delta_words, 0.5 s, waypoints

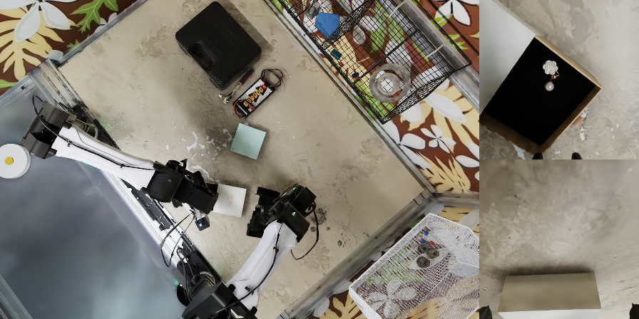R 47 863 -78, -34 94 8, -24 -1 -97, 94. L -132 843 -25, 10 99 -13, -90 3 -44, 21. Camera 924, 0 100 9, 100 0 0

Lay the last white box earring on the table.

R right 0 open 1 L right 23 down 9 near 24 tipnear 4 cw 12 tipleft 1 close 1
